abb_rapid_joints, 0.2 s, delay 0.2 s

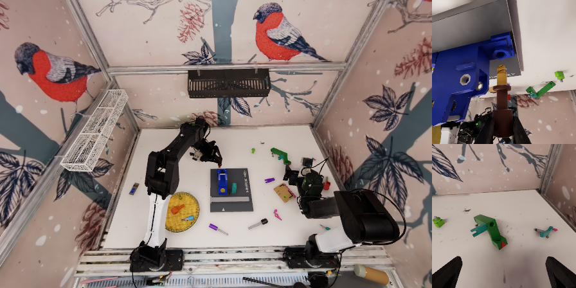R joints 0 87 13 58 7 2, 362 -327 106, 95 -13 -29, -14 -99 0, 89. L joints -19 130 114 -67 41 -96, 405 49 126, -13 -64 -75, 97 -25 5, 20. Camera -119 63 883, 64 0 -77, -2 -100 -1
T_ROB_R: MoveAbsJ [-0.1,87.3,12.8,58.4,7.2,2.3], vmax, fine, tool0;
T_ROB_R: g_MoveTo 88.6;
T_ROB_L: MoveAbsJ [-19.5,129.5,114.0,-67.1,40.6,-95.8], vmax, fine, tool0;
T_ROB_L: g_MoveTo 19.8;

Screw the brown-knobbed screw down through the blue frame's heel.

T_ROB_L: MoveAbsJ [-19.7,132.0,112.9,-64.6,43.5,-95.9], vmax, fine, tool0;
T_ROB_L: g_MoveTo 0.0;
